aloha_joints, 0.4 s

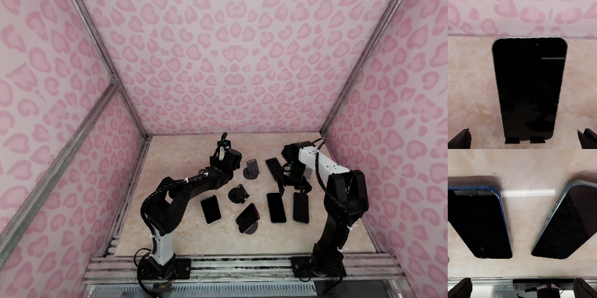R joints 11 109 86 -85 -4 12, 272 -242 91, -33 1 -94, -3 -100 0, 90. L joints -39 109 73 -1 -35 -24, 460 61 135, 86 5 -51, 6 -100 0, 91. Camera -113 57 885, 64 1 -77, -1 -100 -2
[-0.678, 1.908, 1.277, -0.014, -0.609, -0.411, 1.00, 0.184, 1.903, 1.499, -1.492, -0.068, 0.205, 0.99]

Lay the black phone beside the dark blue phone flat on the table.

[-0.674, 1.952, 1.297, 0.026, -0.619, -0.405, 1.00, 0.185, 1.903, 1.499, -1.492, -0.068, 0.205, 1.00]
